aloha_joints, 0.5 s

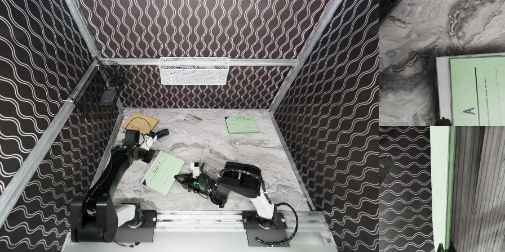R joints 66 124 33 81 1 90, 191 118 58, 42 89 -17, -7 -15 -99, 4. L joints -1 70 47 -39 18 21, 290 252 130, 45 -30 -84, -46 -89 7, 0. Camera -118 53 879, 63 0 -78, 0 -100 0
[-0.020, 1.217, 0.826, -0.685, 0.311, 0.372, 0.00, 1.158, 2.156, 0.580, 1.408, 0.018, 1.565, 0.05]

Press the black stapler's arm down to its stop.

[0.034, 1.833, 1.587, -0.967, 0.494, -0.189, 0.00, 1.095, 1.877, 0.585, 1.121, -0.003, 1.566, 0.00]
